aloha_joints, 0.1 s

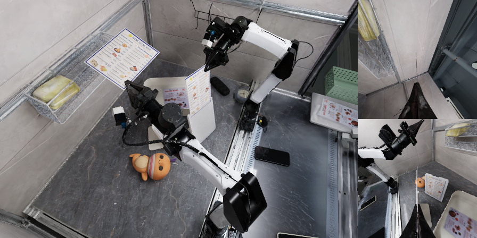R joints -6 75 86 -77 -69 -50, 251 -175 371, 25 91 -32, 91 -33 -25, 0. L joints -25 80 66 36 -7 -83, 412 129 487, 88 -29 38, -38 7 92, 0. Camera 75 510 955, 24 -55 -80, -92 -40 0
[-0.442, 1.392, 1.147, 0.632, -0.119, -1.454, 0.00, -0.106, 1.307, 1.499, -1.348, -1.203, -0.869, 0.00]

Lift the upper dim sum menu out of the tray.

[-0.442, 1.392, 1.147, 0.632, -0.119, -1.454, 0.00, -0.085, 1.307, 1.494, -1.325, -1.165, -0.823, 0.00]
